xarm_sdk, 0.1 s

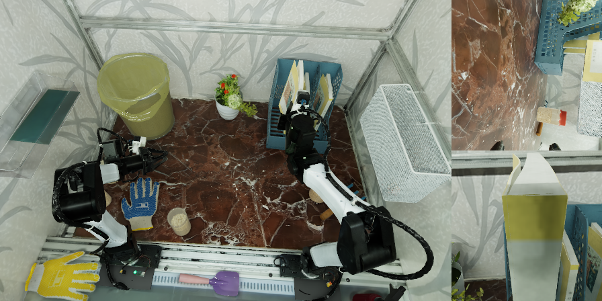R 448 -220 314, 99 -8 -7, -8 -100 -1, 17. L 343 239 108, 49 -82 -28, 13 -25 96, 28. Camera -143 -29 938, 54 3 -84, 6 -100 0
right.set_servo_cartesian([447.6, -220.1, 314.2, -173.6, -86.1, -10.9])
right.set_gripper_position(152)
left.set_servo_cartesian([343.1, 239.4, 107.8, 106.5, -1.1, 30.4])
left.set_gripper_position(255)

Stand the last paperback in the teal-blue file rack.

right.set_servo_cartesian([472.3, -220.0, 313.2, -148.4, -88.1, -35.0])
right.set_gripper_position(0)
left.set_servo_cartesian([343.1, 239.4, 107.9, 106.4, -1.0, 30.4])
left.set_gripper_position(256)
